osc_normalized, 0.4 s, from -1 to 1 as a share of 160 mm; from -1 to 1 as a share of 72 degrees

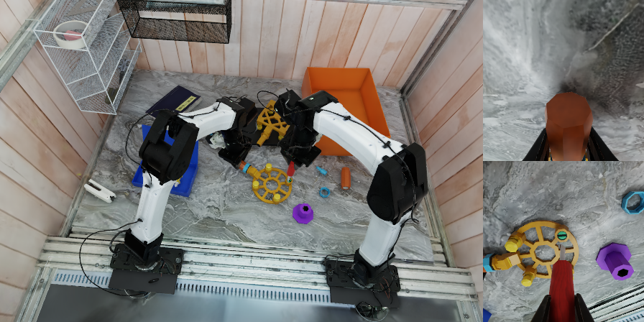R 275 -97 140, -2 3 -100, -62 -79 -1, 21. L 336 70 25, -9 -14 -99, 87 -50 0, 30. Camera -186 33 894, 52 3 -85, 7 -100 1

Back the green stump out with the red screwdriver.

[0.001, 0.000, 0.005, 0.001, 0.000, -0.002, 1.00, 0.000, 0.000, 0.000, 0.000, 0.000, 0.000, 1.00]
